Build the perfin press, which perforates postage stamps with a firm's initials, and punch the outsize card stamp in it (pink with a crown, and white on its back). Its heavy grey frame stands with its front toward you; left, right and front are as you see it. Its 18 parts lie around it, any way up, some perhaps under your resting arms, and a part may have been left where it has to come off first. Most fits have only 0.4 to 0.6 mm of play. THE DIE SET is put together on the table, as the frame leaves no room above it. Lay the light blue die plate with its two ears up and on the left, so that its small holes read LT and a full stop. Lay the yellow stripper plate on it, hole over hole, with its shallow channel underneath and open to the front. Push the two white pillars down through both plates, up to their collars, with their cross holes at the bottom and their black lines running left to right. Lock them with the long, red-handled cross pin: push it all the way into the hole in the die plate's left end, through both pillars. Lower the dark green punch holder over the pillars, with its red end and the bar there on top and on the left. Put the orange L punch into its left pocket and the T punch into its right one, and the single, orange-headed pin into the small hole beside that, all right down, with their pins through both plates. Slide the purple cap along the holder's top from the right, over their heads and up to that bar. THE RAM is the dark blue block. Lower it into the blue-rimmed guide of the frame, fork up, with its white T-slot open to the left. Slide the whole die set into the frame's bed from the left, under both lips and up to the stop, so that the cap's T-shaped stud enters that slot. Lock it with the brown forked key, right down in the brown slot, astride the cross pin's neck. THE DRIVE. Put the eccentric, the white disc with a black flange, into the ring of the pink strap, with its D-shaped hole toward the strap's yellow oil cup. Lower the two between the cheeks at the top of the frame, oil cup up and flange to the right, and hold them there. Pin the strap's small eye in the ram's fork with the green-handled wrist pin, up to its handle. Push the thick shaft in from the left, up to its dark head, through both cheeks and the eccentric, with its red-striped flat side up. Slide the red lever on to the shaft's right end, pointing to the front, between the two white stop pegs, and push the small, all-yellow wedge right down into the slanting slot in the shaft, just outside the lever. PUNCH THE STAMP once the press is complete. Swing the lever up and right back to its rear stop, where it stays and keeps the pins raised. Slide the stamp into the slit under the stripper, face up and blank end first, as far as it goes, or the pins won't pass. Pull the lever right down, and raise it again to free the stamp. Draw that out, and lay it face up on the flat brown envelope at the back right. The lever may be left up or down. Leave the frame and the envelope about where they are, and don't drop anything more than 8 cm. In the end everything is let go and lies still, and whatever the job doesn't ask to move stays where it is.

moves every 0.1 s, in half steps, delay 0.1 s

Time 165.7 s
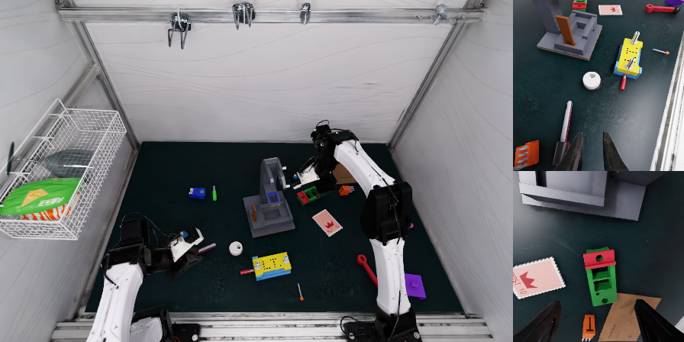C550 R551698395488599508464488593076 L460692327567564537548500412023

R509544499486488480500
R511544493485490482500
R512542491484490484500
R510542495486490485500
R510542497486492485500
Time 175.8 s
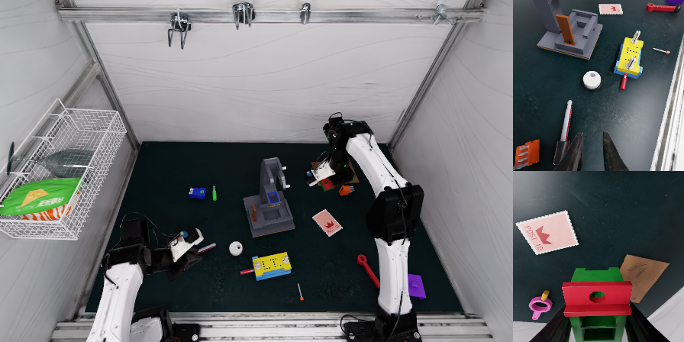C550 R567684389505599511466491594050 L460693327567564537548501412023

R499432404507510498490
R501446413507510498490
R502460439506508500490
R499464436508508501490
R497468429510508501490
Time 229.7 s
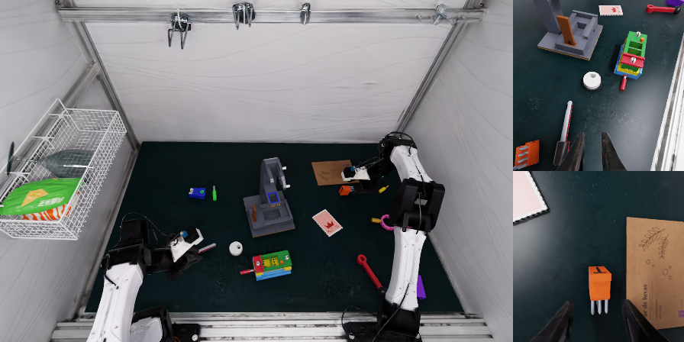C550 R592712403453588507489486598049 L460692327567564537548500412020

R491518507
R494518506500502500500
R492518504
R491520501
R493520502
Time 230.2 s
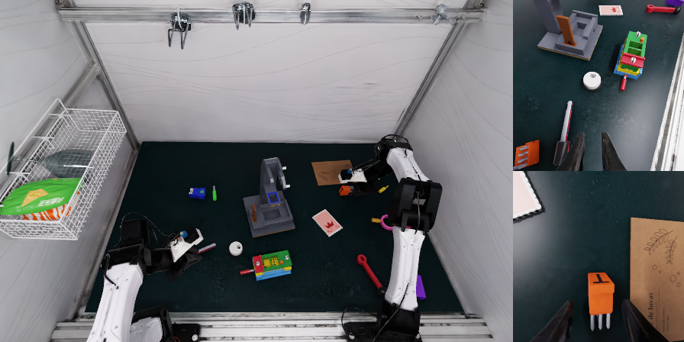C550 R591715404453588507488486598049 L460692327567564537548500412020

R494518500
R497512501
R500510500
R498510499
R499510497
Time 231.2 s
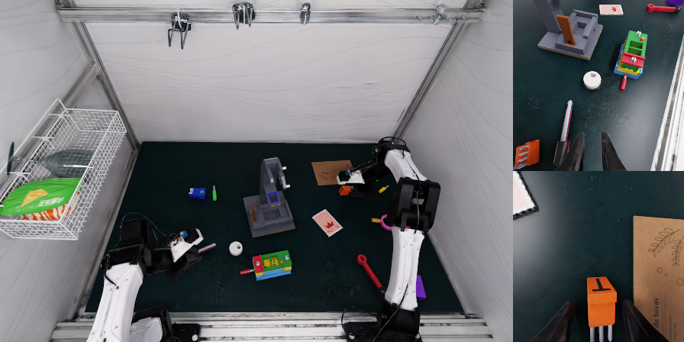C550 R590717404453588507490487599049 L460693327567564537548500413020

hold
R498500499500500500460
R500500500500500500460
R498500499500500500478
R500500500500500500488
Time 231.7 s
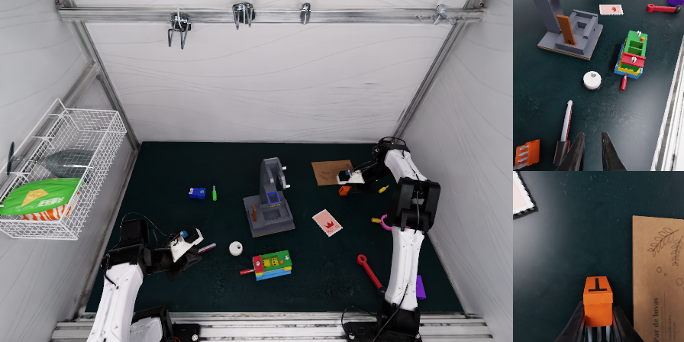C550 R590717404453588507490487599022 L460693328567564538548501413020

R500500500500500500488
R499500497500500500488
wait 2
R499478497
R499456497
R499456497
R500458500
R500468500
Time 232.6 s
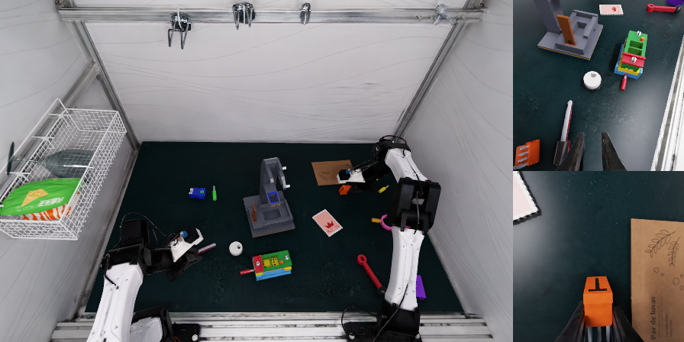C550 R590716404453588507490487599022 L460693328567564538548501413020

R503474499
R501474503
R503474503
R503476503
R502484501
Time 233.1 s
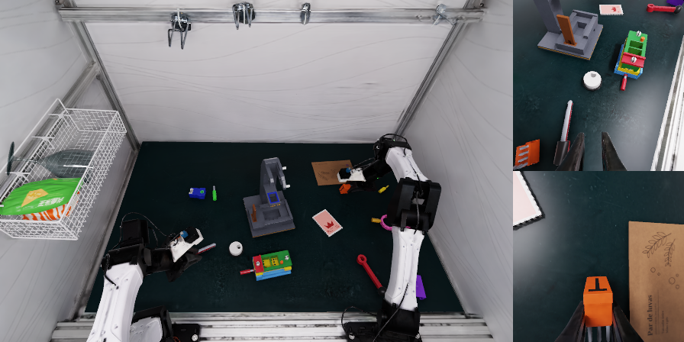C550 R590714404453588507490487599022 L460693328567564538548501413020

R502488501
R502490501
R501490503
R501492503
R501492503
R501492503
R501494503
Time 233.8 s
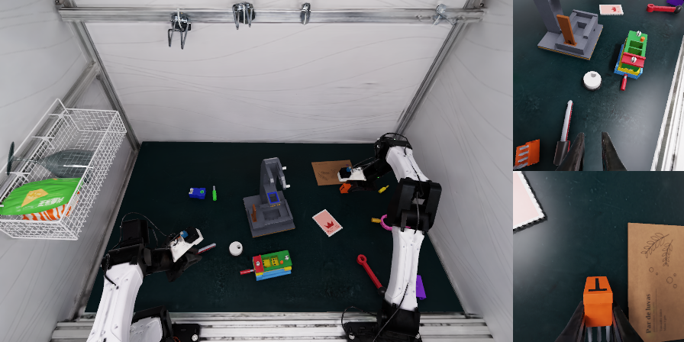C550 R590713404453588506490487599022 L460693328567564538548501413020

hold
hold
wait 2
R487482483501498503490 L501492498504508506500
R475462464500498506490 L503486499511514510500
R465444450501496509490 L503480497516522514500
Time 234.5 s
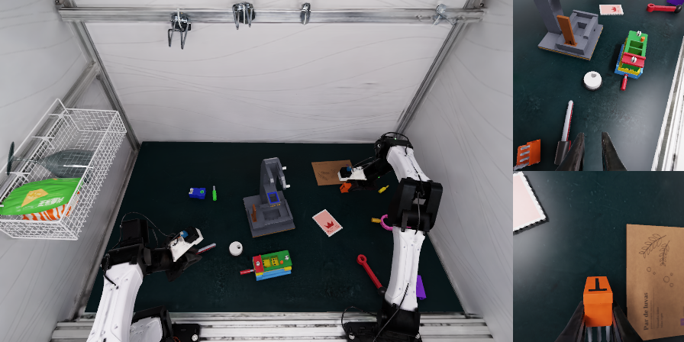C550 R589711401453588506490488599022 L459691328566564538547504412020

R447438452502494511490 L506486494514522513509
R431448455501492515490 L507494492511520512509
R421460453498490516490 L507498492511518512505
R440482466497492514490 L505500491506514508500
R442484467497494514490 L506500494507514509500
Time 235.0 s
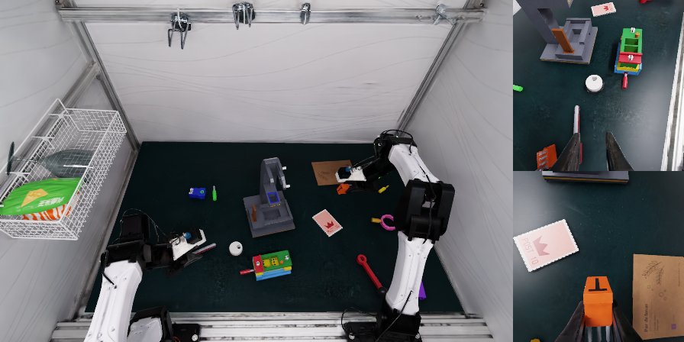C550 R579698391449586505485486598022 L460689328566566537536515408029

R439482464497492516490 L506498496507514509500
R427476455496490518490 L508498494509516510500
R437478467497492514490 L505498498508510507500
R436478465497492516490 L510496497510514508506
R435482460495492515490 L513492500515520512506
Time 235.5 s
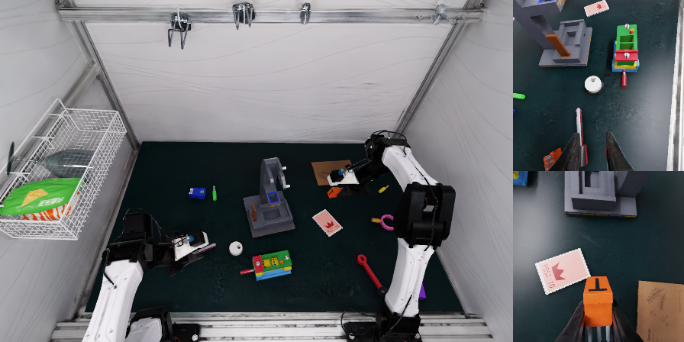C550 R569693385444583502480485597022 L462688328566567535529520407031

R424482450492490516490 L518486502521524514500
R439486464495492515490 L511488504518518510500
R437484463495492515490 L511490504518518510505
R436484459495492515490 L513490505519520511505
R427482449492490516490 L521486505523524512500
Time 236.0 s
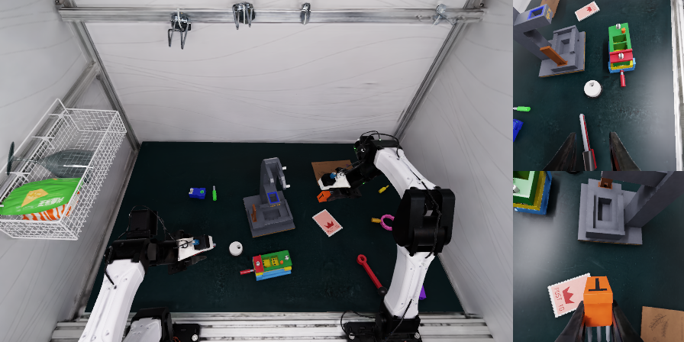C550 R559690378440580497475485596022 L464687328566568533517529406037

R439486462495492515490 L515490505520518509500
R440486460495492515490 L515488505520518509505
R439488455492492516490 L517486506522520510505
R431486444490488516490 L523482506526524511500
R441488458493490514490 L515486505521516507500
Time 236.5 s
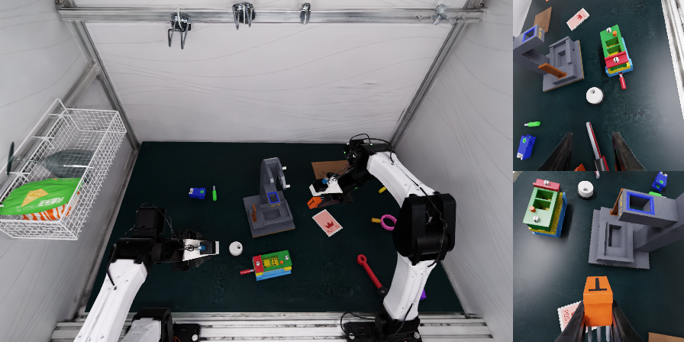C550 R549686369437577491469486594022 L468685328567568531502540408043

R441488456493490514490 L515486505521516507506
R443490450490492516490 L520486505523518508506
R434490441488490517490 L526482505526524509500
R426486432490486518490 L528480505528524510505
R425486429490486518490 L527478507531524509505
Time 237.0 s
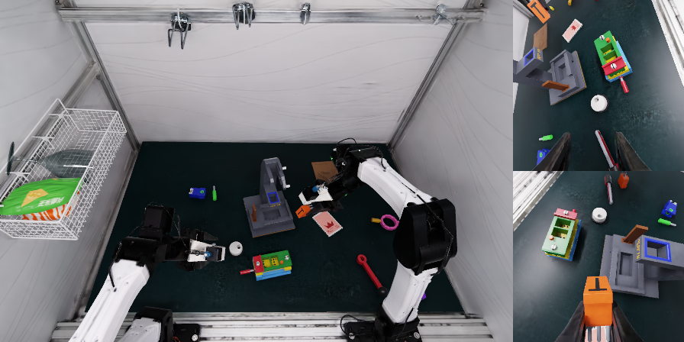C550 R536682357433572482461486591022 L473682328568567530487551415050

R429488431488486517490 L530478506531524509500
R431490431488488517490 L530476506532524507505
R433494430486488516490 L532474505532524507505
R436496429487488514490 L532474505532524505500
R433500430487490514490 L533474503532524505506
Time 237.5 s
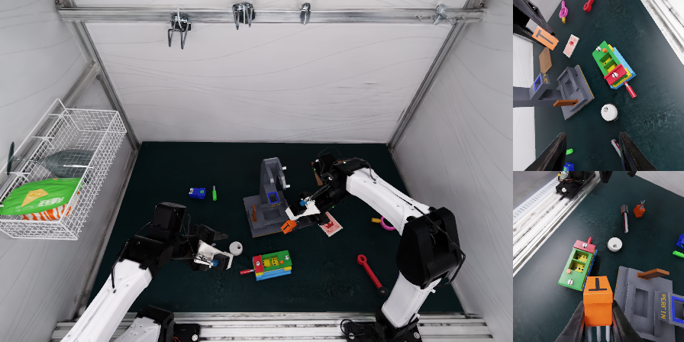C550 R525680344432568473453487587022 L479680328570565529473562426057

R433506430485490514490 L535472504532522505506
R433512432485492514490 L535470502535522504500
R451510458487496512490 L542466500537526502500
R469504481490500511490 L549464498540528501500
R483500500493502508490 L555464494542528500500
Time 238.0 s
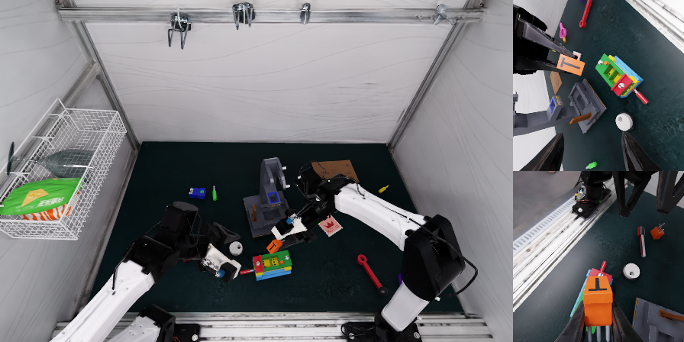C550 R514682331431563464446490584022 L488675326574562527458573446062

R489500500494502506490 L555466494539526499500
R492502499494502506490 L542472500532518499500
R492502499494502506490 L535482508526512498500
R494504498494500504490 L532490511522508499500
R496504499 L530494512518506498500
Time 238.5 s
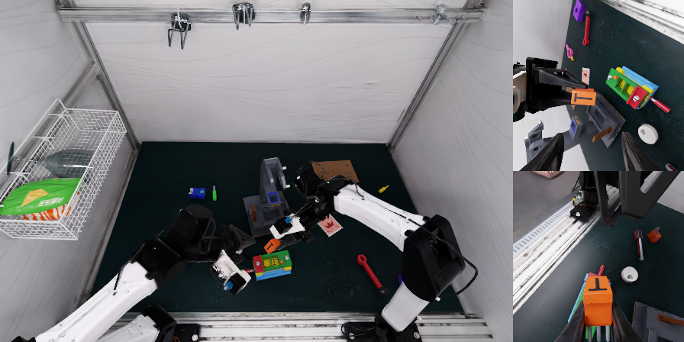C550 R513681331429561464448490585022 L496672323577558525451580465062

R498504499 L526496511516504497500
R500506500 L522498510513502498500
R500508500 L521504507511502500500
R500508500 L521508507511502500500
R500508500 L519510507509502499500
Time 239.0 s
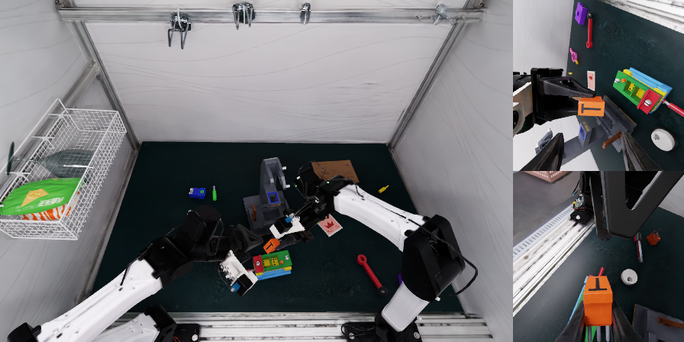C550 R513681331428559463448490585022 L501672324579556526450582472063

R500506500 L513508507506502500500
R500504500 L507510505
L503510503
L501506503
L501506503
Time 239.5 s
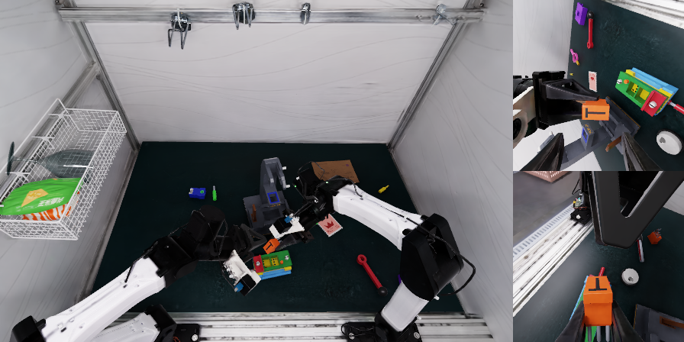C550 R513681331429560463448490585022 L502672324579556526450583474063

L501506503
L502506501
L500508500
L500506500
hold
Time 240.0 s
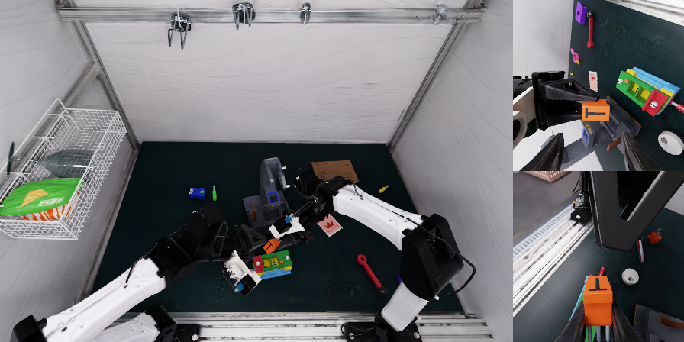C550 R513681331429560463448490585022 L503673325579555526450583475063

hold
hold
L513508500
L523514500502500501500
L530516500
L524512504
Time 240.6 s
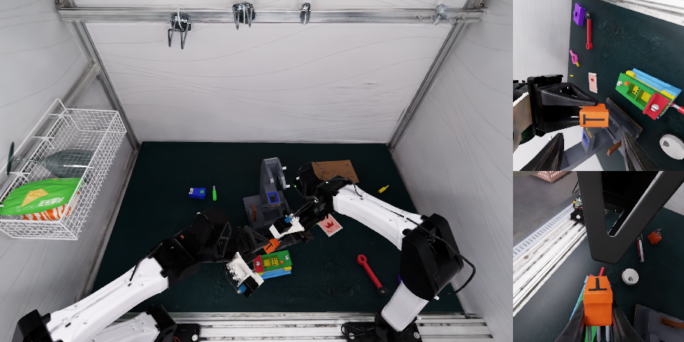C550 R513681331429560463448490585022 L505675324579556525448582477063

L520504509
L516504510501496498500
L516506510
L514508507
L514508507
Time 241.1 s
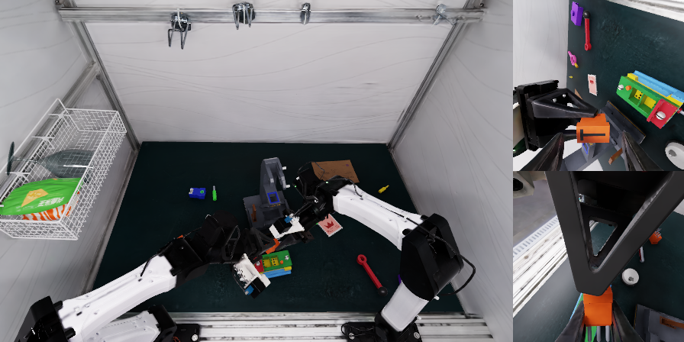C550 R513681331429560463448491585022 L509677325578556526448583478063

L513506505
L509502505
L505498504
L501498503
hold
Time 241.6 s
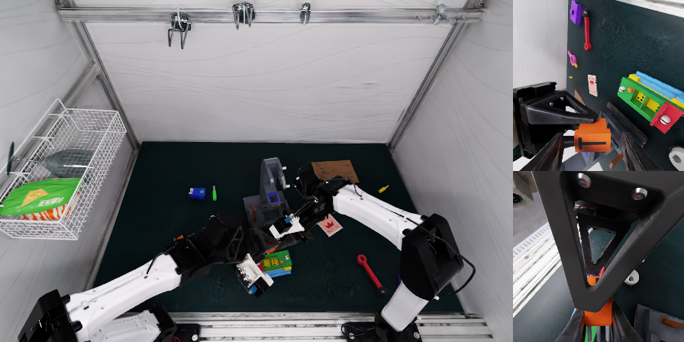C550 R513681331429560463448491585022 L510678326578556527448583478063

hold
hold
L500500500496498499462
L500500500498498499462
L500500500498498499479
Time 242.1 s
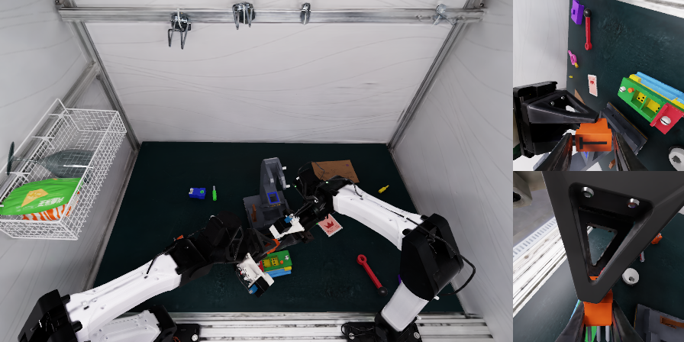C550 R513681331429560463448491585022 L510678326579556527449583477037

L500500500498498499488
L500500500498498499488
L500500500497498501488
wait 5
R499500504502500501515
R499500504502500501515
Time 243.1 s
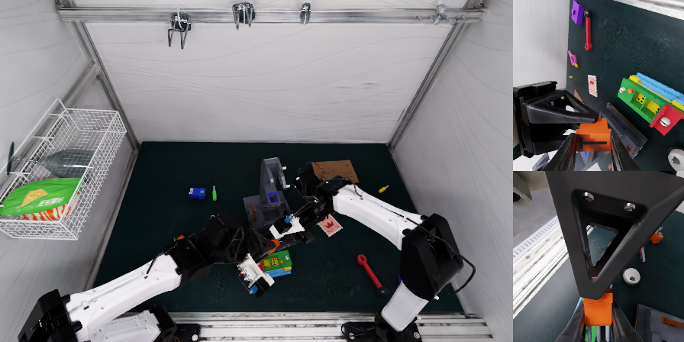C550 R513682330429560462448491585023 L510678325578556527449583476037

R499500502502500501512
L503490499505504498490
L504486499506506496490
L504486499506506496490
R517488506 L504486499506506496490
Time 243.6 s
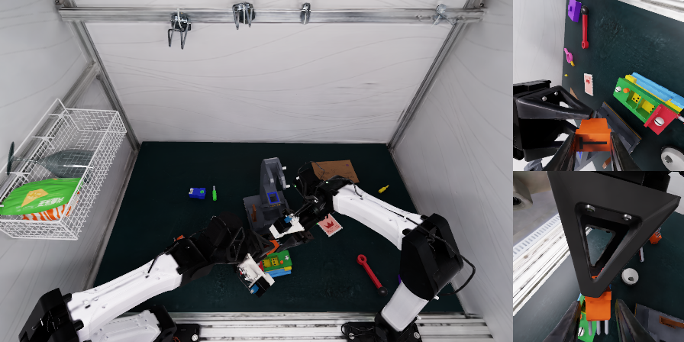C550 R513681331429560463448490585035 L510680326577558527448581473037

R534476512 L504488499505504498490
R546466520 L504490499505504498490
R548464519 L504492499
R535478504494498498500 L502494501
R521492488492496497500 L502496501
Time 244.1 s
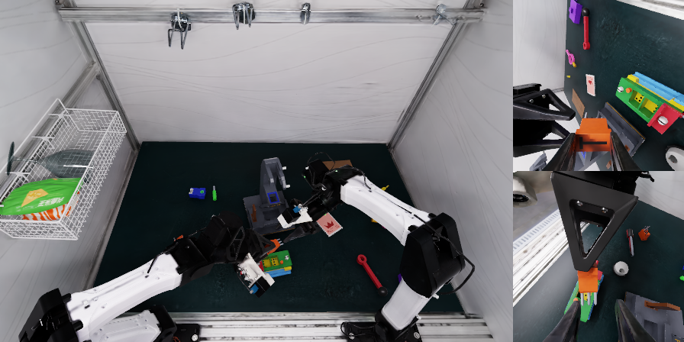C550 R519675337427560467450487586035 L510679326578557527448582476037

R511502481492496497500
R508502484492498499500
R505502487494498500500
R505502487494498500500
R502502488494498500500
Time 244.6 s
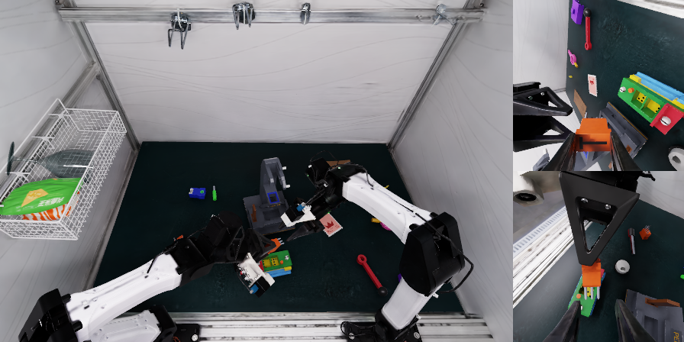C550 R520675336428560465449489585035 L511678326578556527449583477037

R503502491
R502502494
R499502496
hold
hold
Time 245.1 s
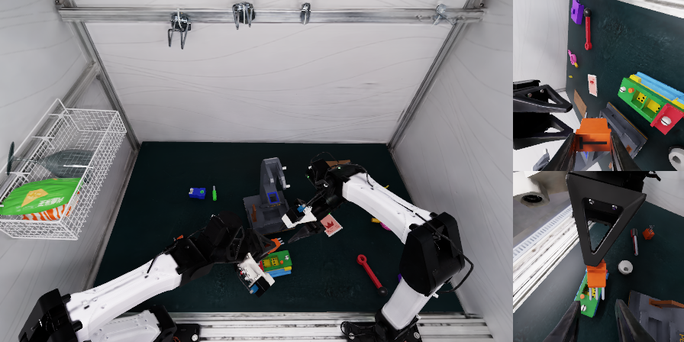C550 R520675335429560463448490585035 L511678326578556527449583477037

hold
hold
hold
hold
R527488507498514495500 L499500502487492502490
R555478513494528492500 L501496504476482502490
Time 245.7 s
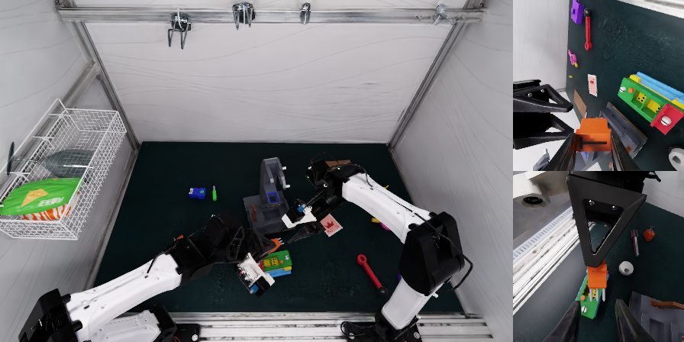C550 R521676335429559463449491585035 L511678326578556527449583476037

R557474512494530492500 L500496506473482503490
R568468507501536492500 L500506506466476507490
R570474501503540492500 L498520506458474511490
R579488498501546490500 L496528505452468515490
R583494506505550491500 L497528503450466516490
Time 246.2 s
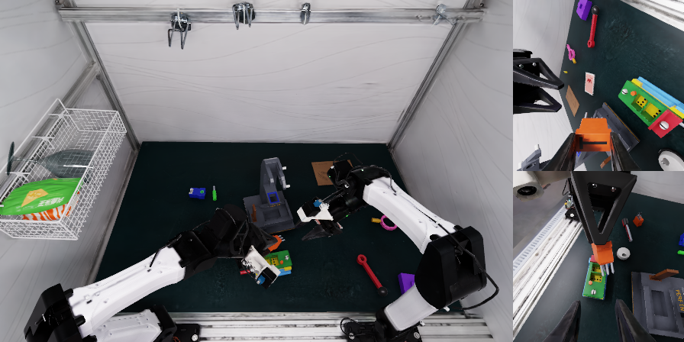C550 R534673336423560478470497596035 L512676328575561525453576455037

R579504504505550491500 L494528500451464519490
R575512503505550491500 L492530499450462521490
R571520502505550491500 L490534499450462521490
R567524502507550492500 L488536498452460523490
R563532501507548492500 L487536495453460524490
